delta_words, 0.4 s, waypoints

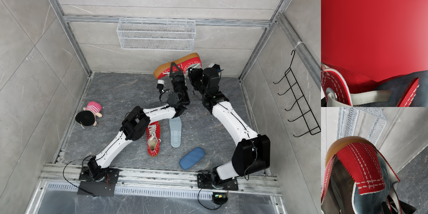R 152 602 622, -30 20 93, 37 92 -8, 15. L 72 614 655, -24 -38 89, -21 -88 -43, 86. Camera 938, 0 83 56, 100 0 0

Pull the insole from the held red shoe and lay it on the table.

R right 3 down 1 away 1 tipnear 5 cw 3 tipleft 1 open 1 L right 3 down 1 tipnear 1 cw 1 tipleft 2 close 40
